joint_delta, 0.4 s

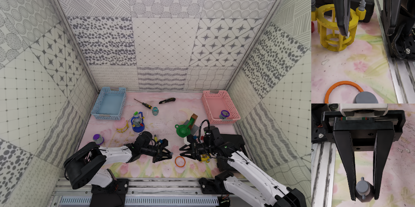R joints 24 52 32 -30 -57 -34, 138 -90 168, -3 90 -43, 98 -7 -20, 28. L joints -49 82 26 27 44 11, 134 -24 118, -12 -93 -33, -98 6 20, 23. Camera -112 59 886, 63 0 -77, 1 -100 1

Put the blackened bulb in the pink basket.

R571528470654549560499 L500500500500500500495
